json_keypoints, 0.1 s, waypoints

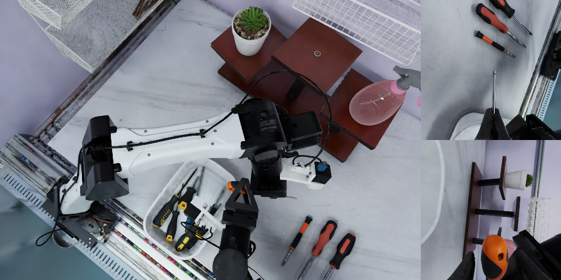R 260 -19 160, 90 39 -17, 14 10 99, 47. L 287 -79 160, -21 -47 -86, -84 -36 40, 3. Camera 148 -5 759, 26 17 -95, 57 -82 0
{"right": {"points": [151.0, -65.7, 180.0, 255.0, -21.9, 127.2, 264.2, -15.3, 193.0]}, "left": {"points": [312.0, -22.5, 262.5, 277.6, -83.4, 164.3, 296.7, -75.3, 155.2]}}

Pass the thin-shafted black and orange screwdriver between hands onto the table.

{"right": {"points": [150.5, -65.3, 180.6, 254.5, -21.5, 127.7, 263.6, -14.7, 194.1]}, "left": {"points": [312.2, -22.6, 262.9, 278.7, -82.7, 164.0, 295.6, -75.6, 156.0]}}
